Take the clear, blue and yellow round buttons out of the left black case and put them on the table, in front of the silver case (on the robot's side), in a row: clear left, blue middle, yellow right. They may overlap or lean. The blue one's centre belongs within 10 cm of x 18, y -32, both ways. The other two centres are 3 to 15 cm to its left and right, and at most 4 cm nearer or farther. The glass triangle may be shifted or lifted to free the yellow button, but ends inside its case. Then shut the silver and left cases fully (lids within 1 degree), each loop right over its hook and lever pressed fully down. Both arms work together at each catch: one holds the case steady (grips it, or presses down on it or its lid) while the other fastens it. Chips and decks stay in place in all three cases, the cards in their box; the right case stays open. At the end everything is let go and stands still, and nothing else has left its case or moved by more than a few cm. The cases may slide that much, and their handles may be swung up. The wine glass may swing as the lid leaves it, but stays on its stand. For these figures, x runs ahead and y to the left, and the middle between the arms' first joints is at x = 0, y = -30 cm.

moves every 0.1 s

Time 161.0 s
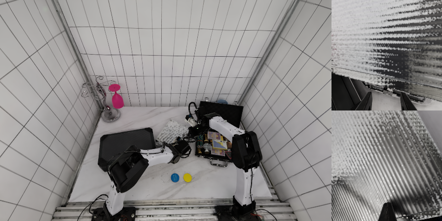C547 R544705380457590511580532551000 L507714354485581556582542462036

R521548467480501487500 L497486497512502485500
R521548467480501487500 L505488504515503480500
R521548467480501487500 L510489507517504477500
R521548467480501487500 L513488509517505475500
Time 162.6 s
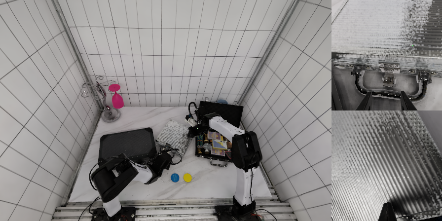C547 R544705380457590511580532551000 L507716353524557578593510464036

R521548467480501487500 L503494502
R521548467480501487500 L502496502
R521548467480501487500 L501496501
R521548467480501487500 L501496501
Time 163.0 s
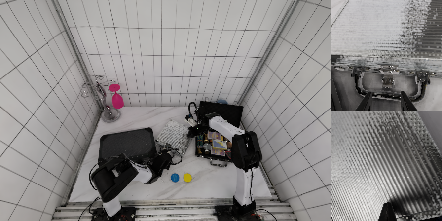C547 R544705380457590511580532551000 L507716353525557579592511463036

R521548467480501487500 L501497501
R521548467480501487500 L501497501
R521548467480501487500 L501497501
R521548467480501487500 L501497501
R521548467480501487500 L500498501
R521548467480501487500
R521548467480501487500
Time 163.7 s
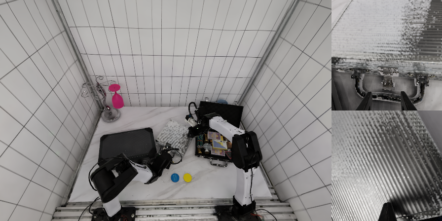C547 R544705380457590511580532551000 L508715353526556579592510463036

R521548467480501487500
R521548467480501487500 L501503502503499498500
R521548467480501487500 L503505505506499496500
R521548467480501487500 L502507504505499497500
R521548467480501487500 L499514502504499499500
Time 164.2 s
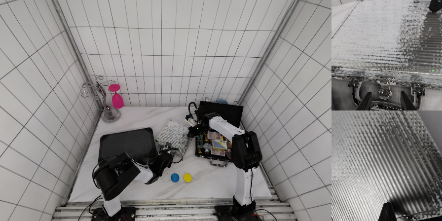C547 R544705380457590511580532551000 L510713356529550582593507463036

R521548467480501487500 L497515502504498499500
R521548467480501487500 L498515503504498500500
R521548467480501487500 L497515503502498501500
R521548467480501487500 L498513504
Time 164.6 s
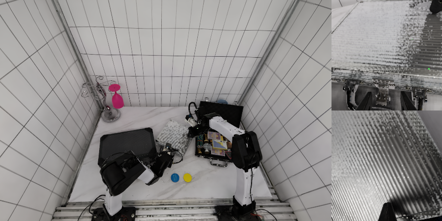C547 R544705380457590511580532551000 L511715357529546584593506464036

R521548467480501487500 L497511503
R521548467480501487500 L496511502500499503500
R521548467480501487500 L496510500500499503500
R521548467480501487500 L497510500500499503500
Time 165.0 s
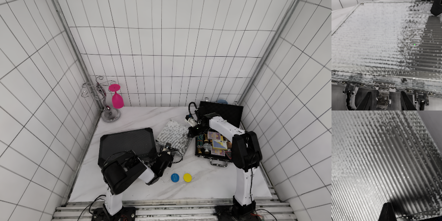C547 R544705380457590511580532551000 L511715358529545584593506464036

R521548467480501487500 L496511499499499503500
R521548467480501487500 L496512499499499504500
R521548467480501487500 L496510499499499503500
R521548467480501487500 L497506499
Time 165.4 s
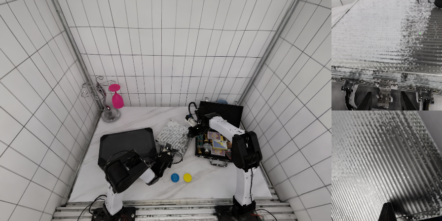C547 R544705380457590511580532551000 L510718358528547584593508465036

R521548467480501487500 L498502499
R521548467480501487500
R521548467480501487500
R521548467480501487500 L500501499500500500495
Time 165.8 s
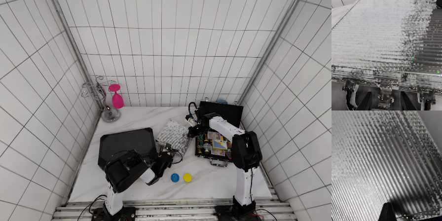C547 R544705380457590511580532551000 L510717358527546584594508465035

R521548467480501487500 L500502499500500500495
R521548467480501487500 L500502499500500500495
R521548467480501487500 L500502498499501501495
R521548467480501487500 L500501498499501501495
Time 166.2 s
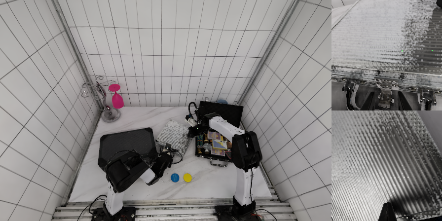C547 R544705380457590511580532551000 L510718358527546585594508466027

R521548467480501487500 L500501498499501501495
R521548467480501487500 L500501498499501500495
R521548467480501487500 L500501498499500500495
R521548467480501487500 L500501498499500500495
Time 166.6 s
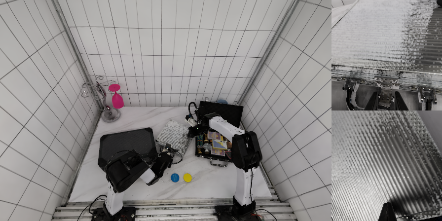C547 R544705380457590511580532551000 L510718358527546584594508466021

R521548467480501487500 L500500499500500500495
R521548467480501487500 L499500500500500500495
R521548467480501487500 L499500500500500500495
R521548467480501487500 L500500500500500500495
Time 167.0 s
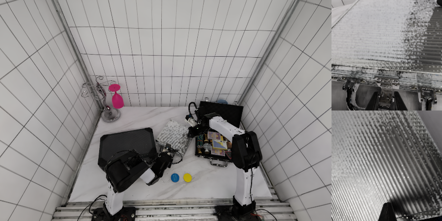C547 R544705380457590511580532551000 L510718358527546584594508466020

R521548467480501487500 L500500499500500500508
R521548467480501487500
R521548467480501487500
R521548467480501487500
R521548467480501487500
R521548467480501487500
R521548467480501487500
R521548467480501487500
R521548467480501487500 L501500498
R521548467480501487500 L503500497
R521548467480501487500 L505500496
R521548467480501487500 L506500494
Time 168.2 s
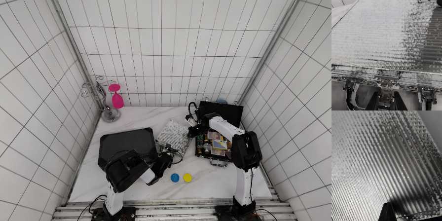C547 R544705380457590511580532552000 L510718358527546585594508466020

R521548467480501487500 L508500493500499500500
R521548467480501487500 L509501492499499500500
R521548468480501487500 L509501493
R521548468480501487500 L508501495
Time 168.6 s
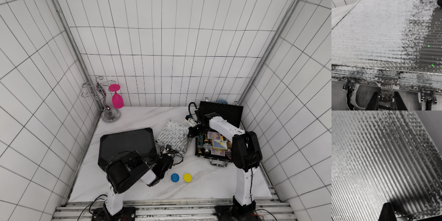C547 R544705380457590510579532552000 L510718357525546585594508468020

R521548469480501487500 L508501496
R520548469480501487500 L508500497
R520548469480501487500 L508500497
R521548469480501487500 L508500497
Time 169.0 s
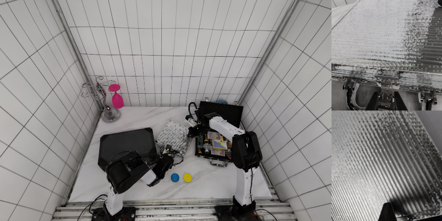C547 R544705380457590510579532552000 L510718356524546586595509469020

R521548469480501487500 L508500497
R520548469480501487500 L507500497
R521548469480501487500 L507500497
R521548469480502487500 L507500498
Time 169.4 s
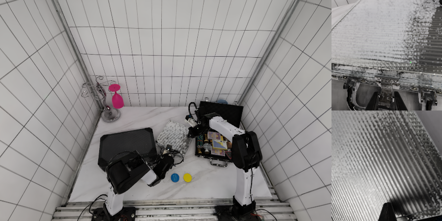C547 R544705380457590510579532552000 L510718356523546586595509470020

R520548469480502487500 L506500498
R520548469480502487500 L506500498
R520548469480502487500 L508500496
R520548469480502487500 L509500495
R520548469480502487500 L510500494
R520548469481502487500 L511500493
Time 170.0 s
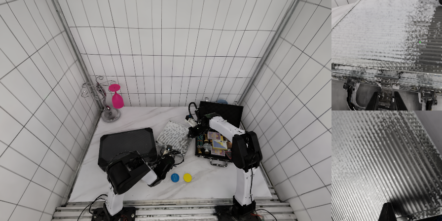C547 R544705379457590510579532552000 L511718356522546586595509471020

R520548470481502487500 L511500493500503499500
R520548470481501487500 L512500493500503499500
R519548470481501487500 L510500494500503499500
R519548471481501487500 L509500496500503499500
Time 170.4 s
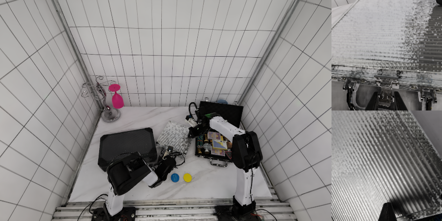C547 R545705379457590510580532551000 L512718354521546586595510471020

R518548471481501487500 L508500498500504499500
R518548471481501487500 L508500498500504499500
R518548471481501487500 L505500499500504499500
R518548471481501487500 L502500500500504499500
R518548471481501487500 L500500501500504499500
R518548471481501487500 L500500501500504499500
R518548471481501487500 L500500501500504499500
R518548471481501487500 L500500500499504499500
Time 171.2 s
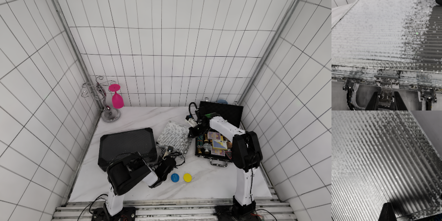C547 R545705379458590509580532551000 L512718354522546586595510470020

R518548471481501487500 L500500500499503499500
R518548471481501487500
R518548471481501487500
R518548471481501487500
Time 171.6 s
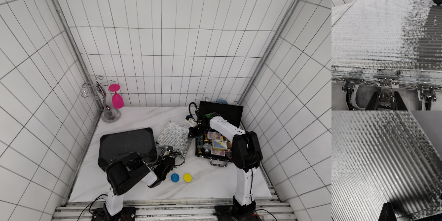C547 R545705379458590509580532551000 L512718354524547585594509468020

R518548471481501487500
R518548471481501487500
R518548471481501487500
R518548471481501487500 L500500500495500501500
R518548471481501487500 L500500500491500503500
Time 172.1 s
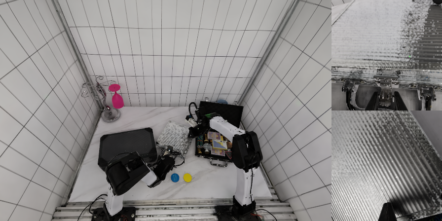C547 R545705379458590509580532551000 L512718354525548584594509467020

R518548471481501487500 L499500499484501506500
R518548471481501487500 L499500498480500508500
R518548471481501487500 L498500498477499509500
R518548471481501487500 L498500497477498510500
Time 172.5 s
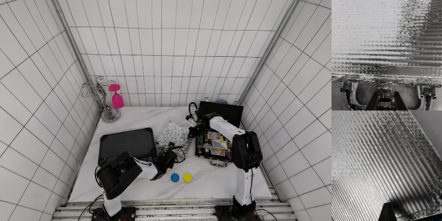C547 R545705379458590509580532551000 L512718354522566572592510463020

R518548471481501487500 L498500498477498510500
R518548471481501487500 L498500498477497510500
R518548471481501487500 L498501498477497511500
R518548471481501487500 L499504498478497512500
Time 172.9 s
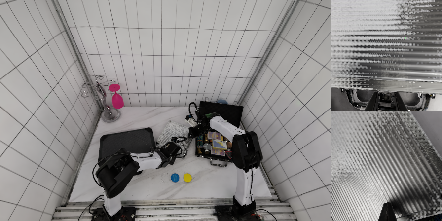C547 R545705379458590509580532551000 L512717354514583554591511460020

R518548471481501487500 L500508500481497510500
R518548471481501487500 L501509503485497508500
R518548471481501487500 L501507504491497505500
R518548471481501487500 L501503503495497503500
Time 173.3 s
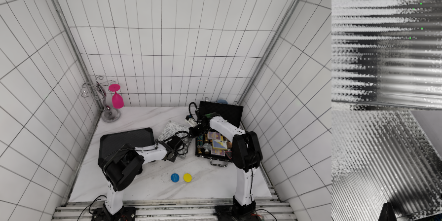C547 R545705379458590509580532551000 L512719354508591540590511458020

R518548471481501487500 L500502502498497502500
R518548471481501487500 L500502502499497502500
R518548471481501487500 L501502502500497501500
R518548471481501487500 L501502503500497501500
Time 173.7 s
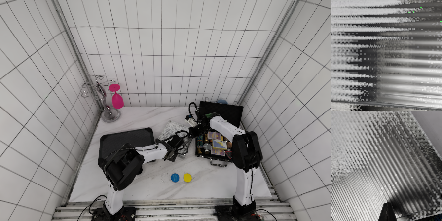C547 R545705379458590509580532551000 L512719354507592539590511458020

R518548471481501487500 L501502503501497501500
R518548471481501487500 L500501502501497501500
R518548471481501487500
R518548471481501487500
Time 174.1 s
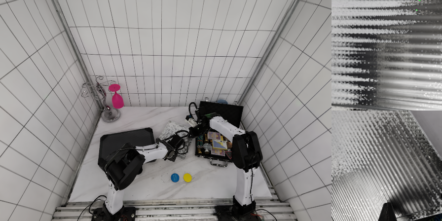C547 R545705379458590509580532551000 L512719354506592538591511460020

R518548471481501487500
R518548471481501487500
R518548471481501487500
R518548471481501487500
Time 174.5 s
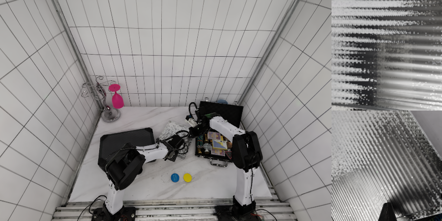C547 R545705379458590509580532551000 L512719354506592539592511461020

R518548471481501487500
R518548471481501487500
R518548471481501487500
R518548471481501487500 L500501501500501500517
